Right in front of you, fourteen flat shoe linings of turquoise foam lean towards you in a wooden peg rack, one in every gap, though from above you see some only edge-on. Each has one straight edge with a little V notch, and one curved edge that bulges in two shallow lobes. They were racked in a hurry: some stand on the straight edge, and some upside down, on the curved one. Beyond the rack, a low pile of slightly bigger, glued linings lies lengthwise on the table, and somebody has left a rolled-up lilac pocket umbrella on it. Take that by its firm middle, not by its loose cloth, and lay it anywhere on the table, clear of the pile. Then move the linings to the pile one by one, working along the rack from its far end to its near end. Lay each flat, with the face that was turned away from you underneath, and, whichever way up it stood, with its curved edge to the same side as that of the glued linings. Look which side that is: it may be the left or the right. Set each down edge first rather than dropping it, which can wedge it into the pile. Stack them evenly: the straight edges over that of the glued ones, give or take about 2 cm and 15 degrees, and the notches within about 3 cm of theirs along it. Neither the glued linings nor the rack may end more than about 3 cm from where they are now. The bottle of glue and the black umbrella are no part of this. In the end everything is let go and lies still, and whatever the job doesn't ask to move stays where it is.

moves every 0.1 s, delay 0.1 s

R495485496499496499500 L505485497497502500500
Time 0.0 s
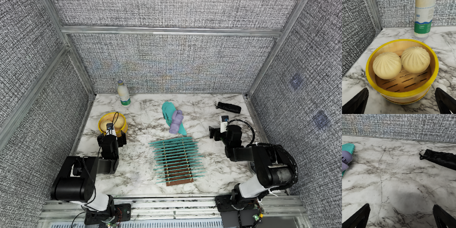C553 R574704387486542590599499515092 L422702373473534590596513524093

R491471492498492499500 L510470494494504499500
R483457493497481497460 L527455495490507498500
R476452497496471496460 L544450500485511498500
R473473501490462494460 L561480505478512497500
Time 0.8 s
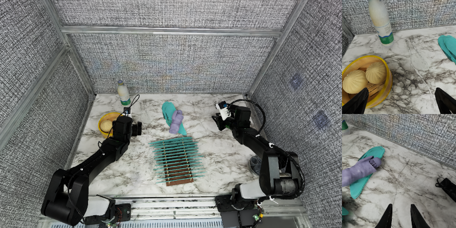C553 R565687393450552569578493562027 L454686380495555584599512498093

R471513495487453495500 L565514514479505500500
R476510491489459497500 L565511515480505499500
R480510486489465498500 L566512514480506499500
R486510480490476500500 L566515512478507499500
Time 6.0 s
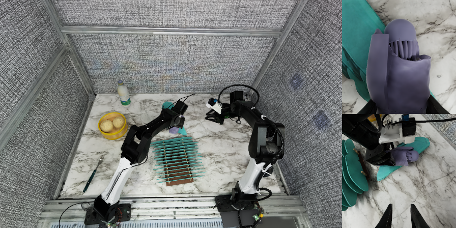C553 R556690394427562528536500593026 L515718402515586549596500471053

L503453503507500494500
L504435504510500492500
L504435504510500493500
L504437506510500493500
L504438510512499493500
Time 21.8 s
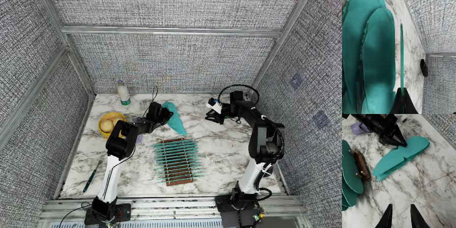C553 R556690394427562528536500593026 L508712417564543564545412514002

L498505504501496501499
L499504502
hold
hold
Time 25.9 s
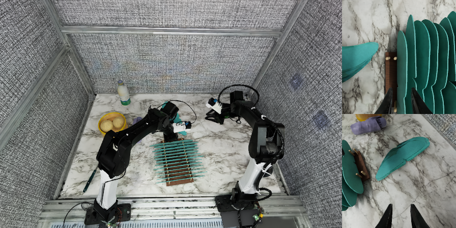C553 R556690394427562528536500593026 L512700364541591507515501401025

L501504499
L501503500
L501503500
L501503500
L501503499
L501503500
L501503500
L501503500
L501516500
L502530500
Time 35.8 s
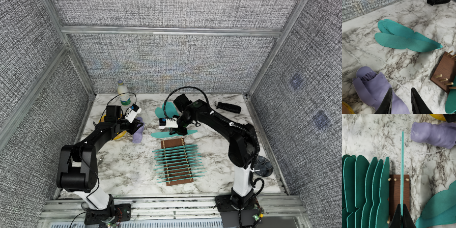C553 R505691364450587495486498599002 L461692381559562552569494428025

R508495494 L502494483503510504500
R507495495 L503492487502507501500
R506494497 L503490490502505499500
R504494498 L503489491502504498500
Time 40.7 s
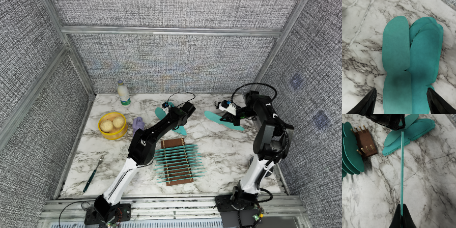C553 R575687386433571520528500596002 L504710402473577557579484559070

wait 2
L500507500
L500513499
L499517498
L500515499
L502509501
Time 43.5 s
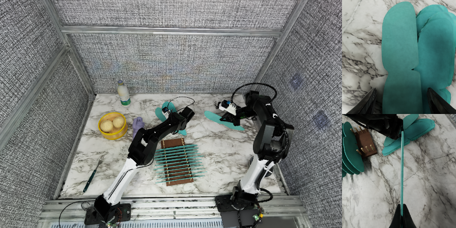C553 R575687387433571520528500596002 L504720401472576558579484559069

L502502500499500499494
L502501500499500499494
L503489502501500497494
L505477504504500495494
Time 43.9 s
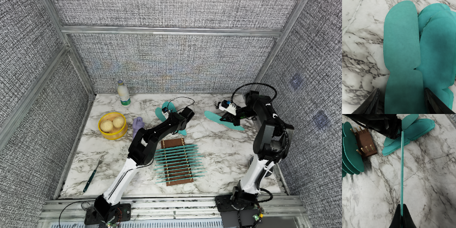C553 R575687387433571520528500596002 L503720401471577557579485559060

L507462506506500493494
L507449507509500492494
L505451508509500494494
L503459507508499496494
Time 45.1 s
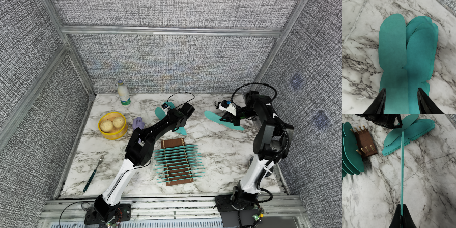C553 R575687387433571520528500596002 L505710402478576561578477558043

L499493503
L499497501
hold
hold
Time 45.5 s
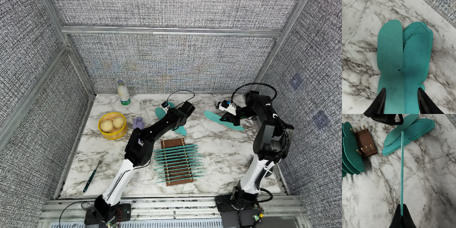C553 R575687387433571520528500596002 L505707403477575563578475558043

hold
hold
L499510498496500501522
L498519496492501503522
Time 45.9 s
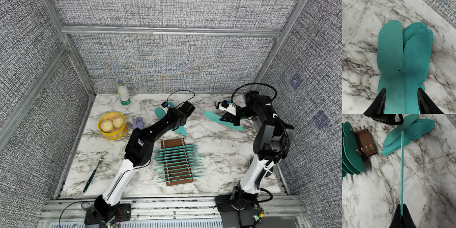C553 R575687387433571520528500596002 L505707403477574563578475558053

L498527495489501504512
L498541492486502505500
L496551490485502506500
L495555488486502505500
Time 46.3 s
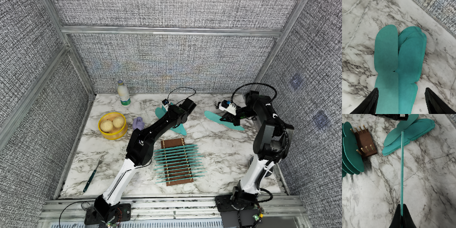C553 R575687387433571520528500596002 L506705403477576561578477558065

L496549491489501504500
L497544493491501502500
L497542494492501502500
L497544494492501502500
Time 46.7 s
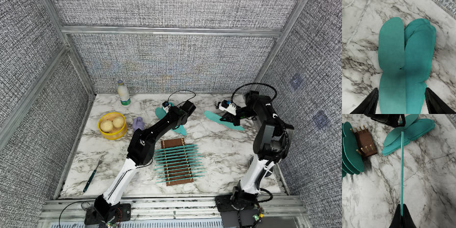C553 R575687387433571520528500596002 L506709402476577559579480558065

L497543495492501502500
L498543496493501502500
L498543495493501502500
L497543495492501502500
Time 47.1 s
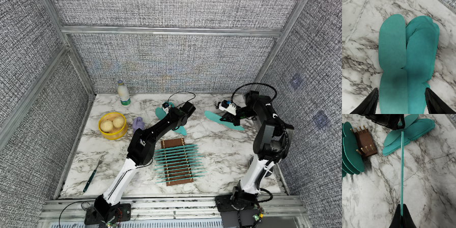C553 R575687387433571520528500596002 L506711402476577559579480558065

L497541494492501502500
L497539495492501502500
L497538495492501502500
L497538494492501502500
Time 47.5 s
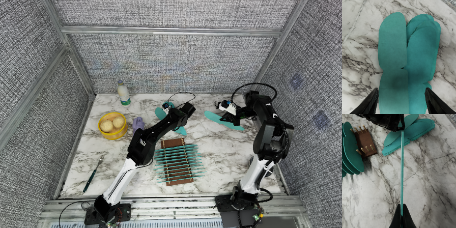C553 R575687387433571520528500596002 L506712402476577559579480558065

L497538494492501502500
L497534495493500502500
L498523496495500501500
L499508498
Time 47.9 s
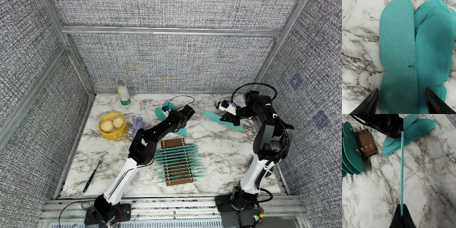C553 R575687387433571520528500596002 L505720401474580554579485559065

L500502499
L500502499
L500503499
L500503499
L500503499
L500503499
L500502499
L500502499
L500502499
L500502499
L500502499500500500495
L500502499500500500495
L499502499499500500494
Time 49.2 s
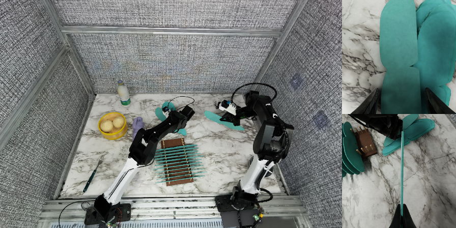C553 R575687387433571520528500596002 L505720401474580554580486559061

L500502499500500500494
L500502499500500500494
L500501499500500500494
L500501499499500500494
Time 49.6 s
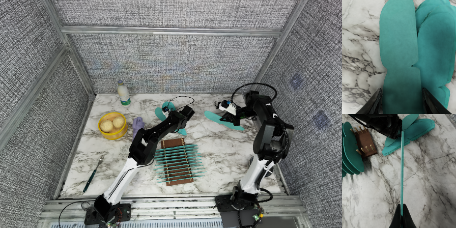C553 R575687387433571520528500596002 L505720401475580555579485559055

L500501498499500500495
L500501499499500500495
L500501499499500500507
hold
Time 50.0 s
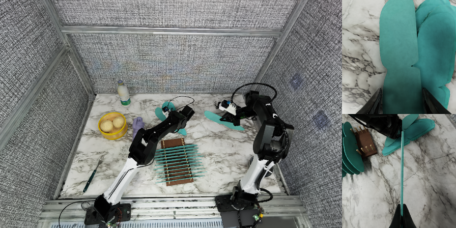C553 R575687387433571520528500596002 L505720401475580555579485559055

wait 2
L501490500501500499500
L502479502503500497500
L503466503505500496500
L504454504507500494500
L504454504507500495500
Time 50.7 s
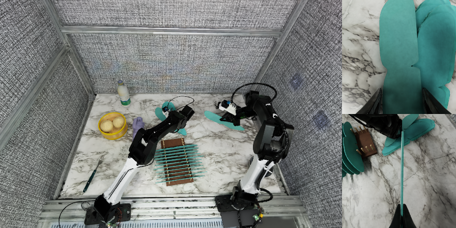C553 R575687387433571520528500596002 L505720401476581554579484559055

L505456504508500495500
L503458505508500497500
L502459506509500498500
L502459506509499498500
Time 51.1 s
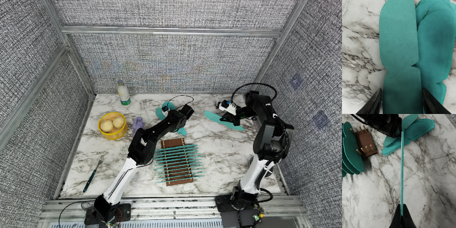C553 R575687387433571520528500596002 L506719400478582553579483559055

L502459506509499498500
L502462506509499498500
L501470506508499499500
L500482505506499501500
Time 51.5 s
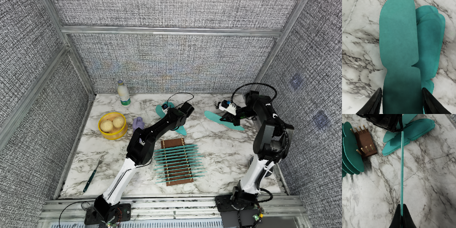C553 R575687387433571520528500596002 L506710402481580557578478558055

L499496503503499502500
L499504501
L500505501
L501506500
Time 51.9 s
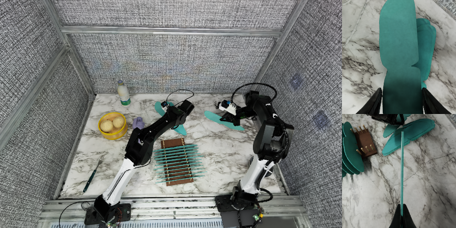C553 R575687387433571520528500596002 L505708402479578559578477558055

L501506500
L501506500
L501506500
L501506500
L501506500
L501505500
L507505500498507503500
L512504500496512505500
L520501500495520508500
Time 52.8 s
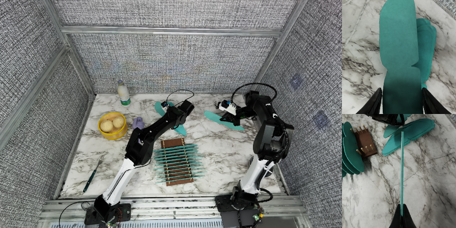C553 R575687387433571520528500596002 L506709403479578559580479557055

L525498498494525510500
L525499495493527510500
L523501494492526510500
L515512494492520508500
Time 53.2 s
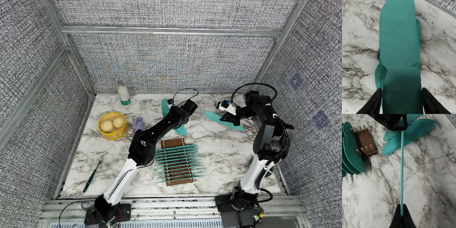C553 R575687387433571520528500596002 L513707404485577562591487539055

L509521495494513505500
L503528494494508504500
L503530495495506502500
L505522497497505500500
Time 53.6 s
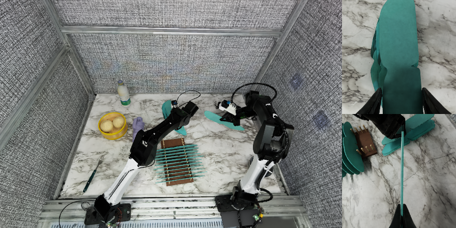C553 R575687387433571520528500596002 L514713403485579559595493532055

L505519498498504499500
L505515498498503498500
L505511499499503498500
L505507499499503498500
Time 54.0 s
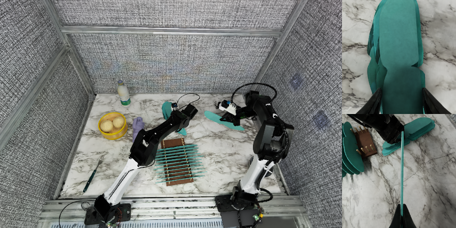C553 R575688387433571520528500596002 L514717403486579560595493531055

L504506498498503499500
L504503497498503499500
L504503497498503499500
L504503497498503499500
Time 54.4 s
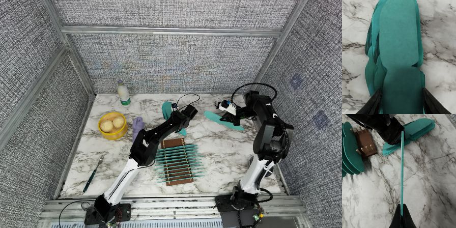C553 R575688387433571520528500596002 L514717403486579560595493531055

L504503497498503499500
L503503497498503499500
L502502497
L501499498
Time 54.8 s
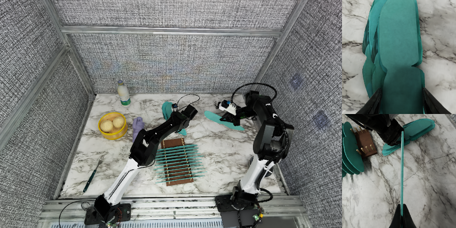C553 R575688387433571520528500596002 L514719402488580558595493529055

L501495500
L501495500
L501495500
L501496500
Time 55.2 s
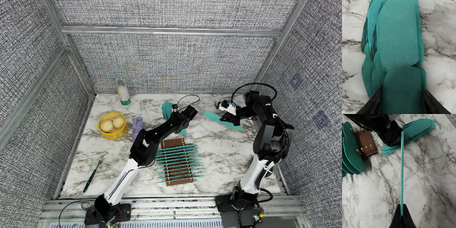C553 R575688387433571520528500596002 L514719402488580558596494529055

L501496500500500499514
L501496500500500499514
L500496500500500500509
L497496500
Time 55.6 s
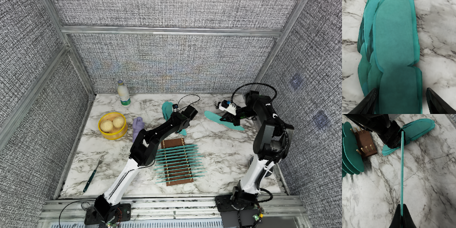C553 R575687387433571520528500596002 L516719403490580559596492528068

L497496500
L497496500
L499484501502499499500
L500470503504499497500
L502455505507499495500
L505442508510499492500
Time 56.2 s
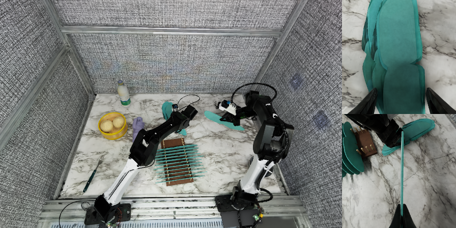C553 R575688387433571520528500596002 L515716402489580558596492528068

L505449496507511495462
L505462484504523499462
L505475469501538504480
L510478465500548506500
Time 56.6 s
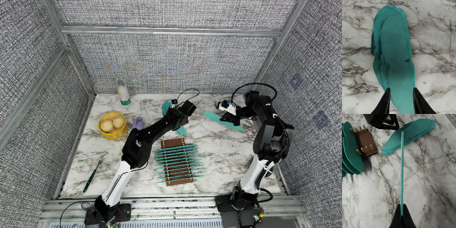C553 R575688387433571520528500596002 L513703395500580560599491513031

L515480463501555506500
L518479462501559505500
L518487459501561505500
L516494458500561506500
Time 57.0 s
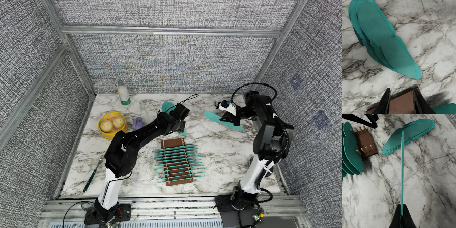C553 R575688387433571520528500596002 L515698380524584549592497460031

L512503456499561507500
L509508454498561508500
L507511453498558508500
L505510453497555507500
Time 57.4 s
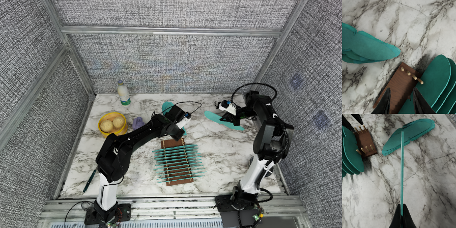C553 R575688387433571520528500596002 L517699366538588527556501417031

L503508461498545505500
L503506468498536503500
L504503480499523500500
L505500490500514499500
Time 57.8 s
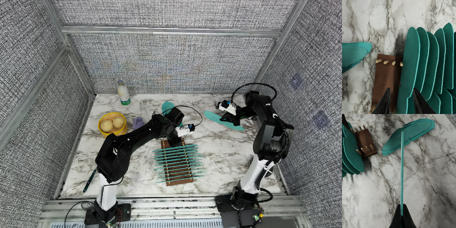C553 R575688387433571520528500596002 L516701357539592509522500403031

L505499496500508498500
L506499498500505497500
L507498500500503497500
L507498501500502497500
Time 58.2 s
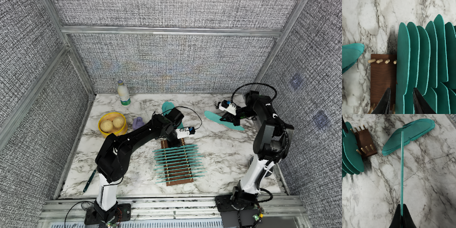C553 R575688387433571520528500596002 L516701355539592507517500401031

L506498501501502497500
L505498502
L505499503
L503499502
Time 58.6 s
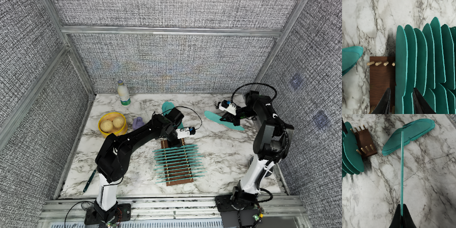C553 R575688387433571520528500596002 L517701355541591506515500401031

L502500502
hold
hold
hold
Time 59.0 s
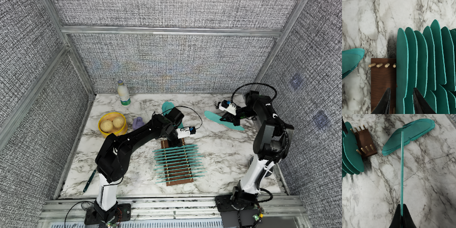C553 R575688387433571520528500596002 L517700356542590507515500401031

hold
R486500508497505500499
R472500517493510501499
R452502529486517502499
R439503537481522503499
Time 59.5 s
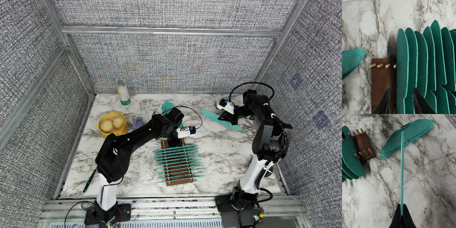C553 R568687389433572519533506594002 L517700356542590507515501401031

R435505544475528505499
R436508546472532507499
R437511546469534510499
R436514544467534513499
